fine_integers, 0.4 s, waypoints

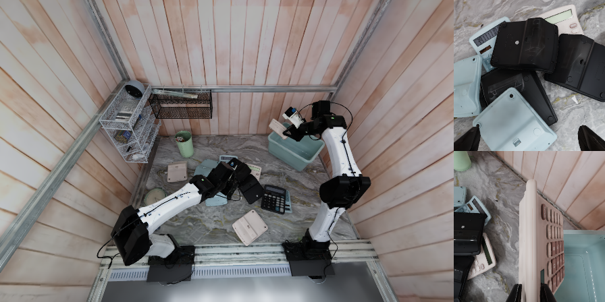R 473 -247 306, 54 48 -69, 71 -70 7, 15. L 282 58 175, 58 -28 -76, -58 -80 -15, 86. Camera -120 66 893, 63 -2 -78, -3 -100 0
47313,-24699,30645,-24572,-10723,-10882,1499,28172,5822,17531,27151,-9700,10482,8630

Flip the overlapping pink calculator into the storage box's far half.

53220,-34422,27475,-27507,-13172,-10641,0,24391,9492,10921,26379,-20090,9140,8680
